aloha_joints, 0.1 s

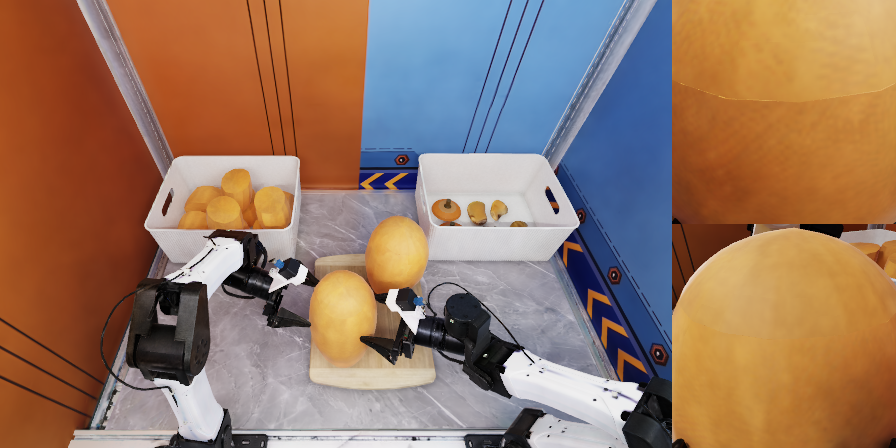R joints 41 67 24 30 -28 -5, 212 -14 179, 34 92 -19, 94 -34 0, 93. L joints -6 103 72 -78 69 108, 254 115 166, -22 -92 -33, -97 23 2, 93. Camera -129 57 873, 65 1 -76, 0 -100 -1
[-0.113, 1.800, 1.255, -1.356, 1.213, 1.879, 1.00, 0.718, 1.172, 0.415, 0.531, -0.495, -0.088, 1.00]

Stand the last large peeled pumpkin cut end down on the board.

[-0.088, 1.808, 1.275, -1.427, 1.203, 1.924, 1.00, 0.711, 1.172, 0.451, 0.571, -0.499, -0.056, 1.00]
